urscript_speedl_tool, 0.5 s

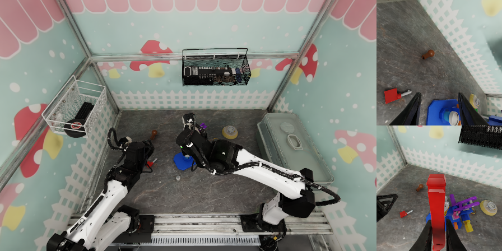R 1 538 386, -26 48 84, 94 -5 32, 17. L -210 690 426, -2 49 87, 62 -68 39, 50. Camera 883, 0 78 63, 100 0 0

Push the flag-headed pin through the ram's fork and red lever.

speedl(in_tool([0.003, 0.004, -0.010, -0.20, 0.17, -0.63]), a=5) # right
rq_move(245) # right
speedl(in_tool([-0.005, -0.011, 0.047, 0.25, -0.30, -0.59]), a=5) # left
rq_move(118) # left
